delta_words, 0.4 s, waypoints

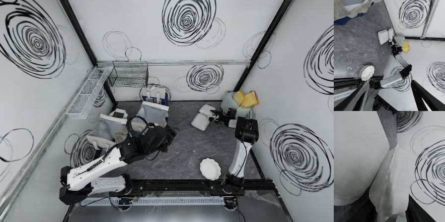R 395 854 688, -56 37 74, 1 -89 46, 47. L 34 564 307, 63 52 58, 38 -85 35, 83. Camera 900, 0 77 64, 100 0 0

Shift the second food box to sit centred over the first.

R left 4 up 36 away 6 tipaway 1 close 15 L right 0 tipaway 0 open 1
